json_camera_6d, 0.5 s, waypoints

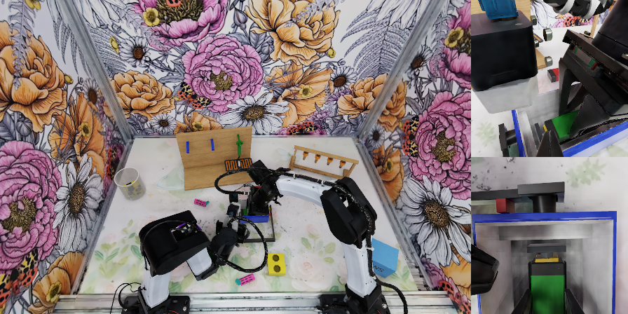R 55 207 945, -38 60 70, -2 -77 64, 28. L 10 211 895, 33 -52 79, 94 24 -24, 0. Camera 880, 0 -65 -76
{"right": {"position": [0.055, 0.207, 0.945], "rotation": [-0.924, -0.232, -0.302, -0.018, -0.766, 0.643], "gripper": 0.028}, "left": {"position": [0.010, 0.211, 0.895], "rotation": [0.067, -0.820, -0.568, 0.941, 0.242, -0.237], "gripper": 0.000}}

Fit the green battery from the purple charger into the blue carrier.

{"right": {"position": [0.052, 0.210, 0.945], "rotation": [-0.920, -0.236, -0.313, -0.028, -0.757, 0.653], "gripper": 0.033}, "left": {"position": [0.009, 0.223, 0.902], "rotation": [0.115, -0.839, -0.533, 0.936, 0.271, -0.225], "gripper": 0.000}}
